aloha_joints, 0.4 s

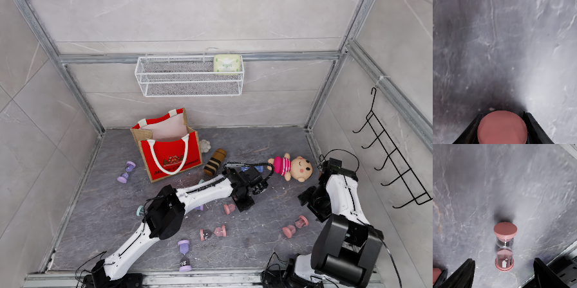R joints -24 82 58 -66 0 34, 212 -401 107, -1 1 -100, -85 -53 0, 66. L joints -58 147 128 -55 2 8, 292 -171 16, 11 -25 -96, -91 -41 0, 42. Camera -110 -51 897, 64 -1 -77, -2 -100 -1
[-1.018, 2.566, 2.228, -0.956, 0.027, 0.136, 0.47, -0.422, 1.434, 1.018, -1.150, -0.002, 0.588, 0.73]

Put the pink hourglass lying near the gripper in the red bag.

[-1.007, 2.543, 2.391, -1.132, 0.024, 0.130, 0.00, -0.422, 1.434, 1.018, -1.150, -0.002, 0.588, 0.74]
